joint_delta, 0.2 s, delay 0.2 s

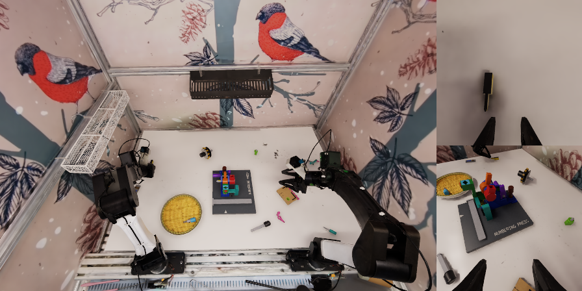R joints -9 72 47 -39 -54 -59, 280 -208 180, 36 77 -53, 90 -43 -1, 46. L joints 23 109 57 0 22 23, 433 420 44, 67 -12 -73, -14 -99 4, 27. Camera -119 63 883, 64 0 -77, -2 -100 -1

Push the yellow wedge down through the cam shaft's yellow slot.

R500503504500496500501 L523521523521509526499
